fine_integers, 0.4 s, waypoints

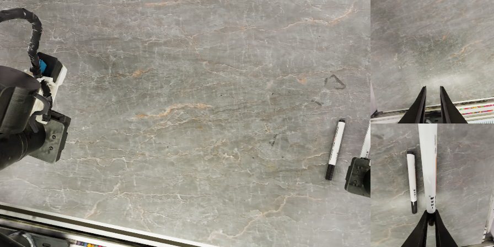R 295 -353 58, 19 -10 -98, -5 -99 9, 13. L 268 232 187, 37 -5 -93, -15 -99 -1, 24. Camera 233 9 748, 13 2 -99, 20 -98 1
29549,-35341,5806,30322,-603,3010,1307,26800,23211,18715,30538,-2317,5901,2402

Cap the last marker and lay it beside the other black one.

28206,-33664,4563,31204,-31,1927,0,29802,22386,21080,29804,-2350,8257,2361
